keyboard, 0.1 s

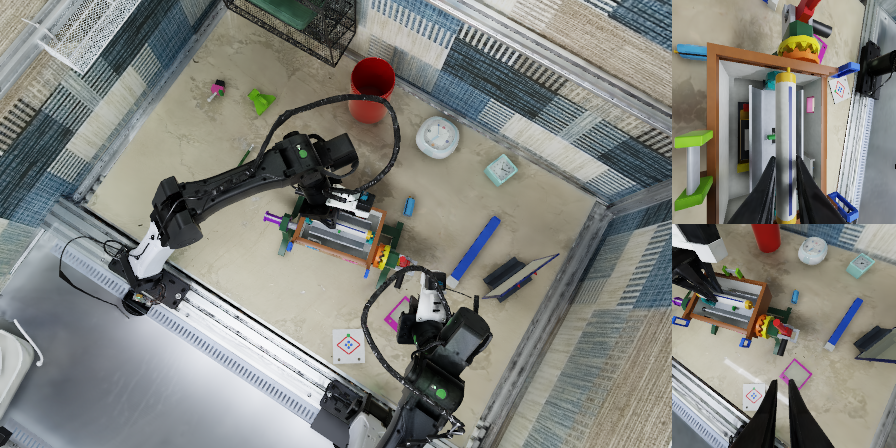R 160 950 22, -7 79 60, 99 11 -3, 14. L -5 1039 202, 29 85 -45, -30 -36 -88, 20. Camera 1189, 0 98 18, 100 0 0

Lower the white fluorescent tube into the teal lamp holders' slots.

R> x1 L> f2 x20
